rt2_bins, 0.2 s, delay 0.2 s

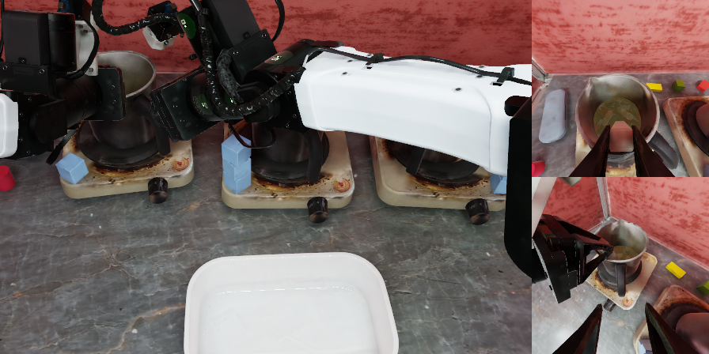R 416 141 184, 58 57 -58, 70 -71 -1, 49. L 470 246 171, 87 -6 -49, -4 -100 5, 23. Camera -85 29 599, 67 -2 -74, 0 -100 2

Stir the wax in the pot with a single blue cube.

0 128 128 128 128 128 128 119 136 126 128 133 144 107 255
